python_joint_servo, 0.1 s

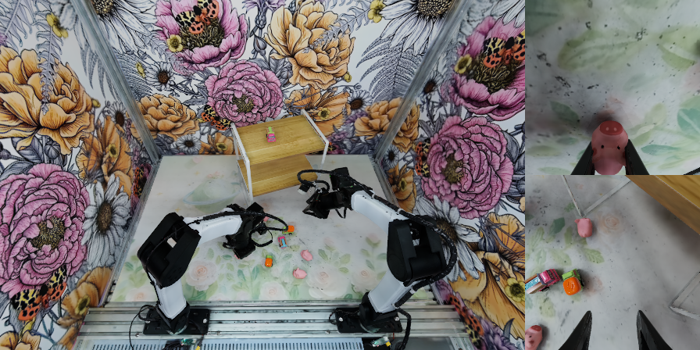R joints 11 98 65 -30 -31 -45, 367 -145 112, 28 57 -77, 90 -44 0, 44. L joints -41 103 63 -53 0 13, 220 114 29, -5 4 -100, -80 -60 1, 23. Camera -126 42 893, 64 -1 -77, -1 -100 1
right.servo_j([0.194, 1.705, 1.134, -0.529, -0.536, -0.789])
right.gripper.move(0.044)
left.servo_j([-0.708, 1.803, 1.094, -0.924, 0.005, 0.219])
left.gripper.move(0.023)

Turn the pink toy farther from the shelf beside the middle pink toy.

left.servo_j([-0.688, 1.768, 1.109, -0.919, -0.004, 0.776])
left.gripper.move(0.018)
